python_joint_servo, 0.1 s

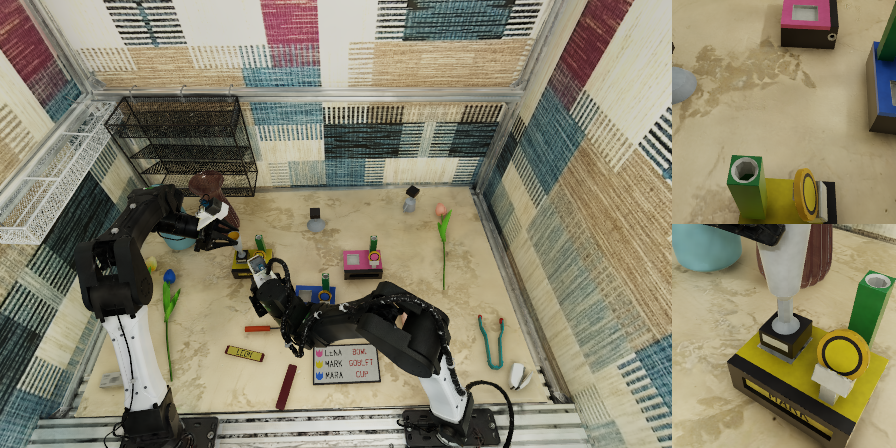R joints 61 115 62 31 25 9, 326 129 117, 77 53 -36, 56 -83 -1, 31. L joints 7 128 109 -76 61 96, 437 206 155, 5 -87 -48, -100 -7 1, 35. Camera -116 -60 887, 62 -1 -78, -3 -100 -1
right.servo_j([1.071, 2.002, 1.081, 0.545, 0.433, 0.164])
right.gripper.move(0.031)
left.servo_j([0.116, 2.228, 1.904, -1.322, 1.071, 1.672])
left.gripper.move(0.035)

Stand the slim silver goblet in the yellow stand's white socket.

right.gripper.move(0.032)
left.servo_j([0.121, 2.233, 1.907, -1.321, 1.063, 1.685])
left.gripper.move(0.000)
